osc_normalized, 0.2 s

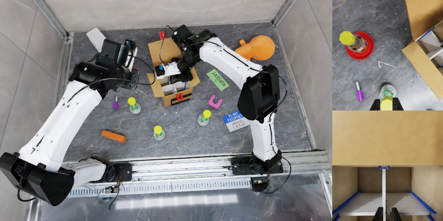R 360 17 112, -11 44 -89, 96 27 1, 12. L 324 175 221, 49 -15 -86, -33 -94 -3, 12. Camera -21 53 804, 34 0 -94, -5 -100 -2

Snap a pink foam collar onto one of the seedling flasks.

[-0.002, -0.001, -0.003, 0.009, -0.007, 0.001, 0.59, 0.000, 0.000, 0.000, 0.000, 0.000, 0.000, 0.76]
